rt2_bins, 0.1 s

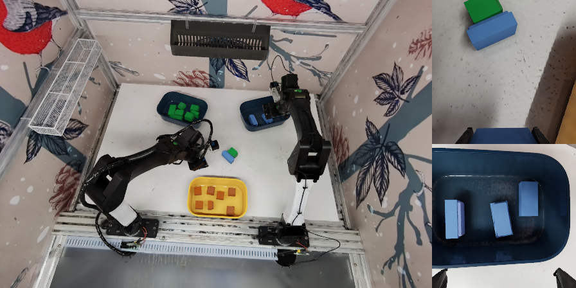R 525 -277 144, 42 4 -91, 32 -94 11, 90. L 280 36 83, 18 -48 -86, -93 -36 1, 47. Camera -121 -16 978, 48 1 -88, 6 -100 2

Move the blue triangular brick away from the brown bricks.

0 128 128 128 128 128 128 0 128 128 117 128 128 128 247
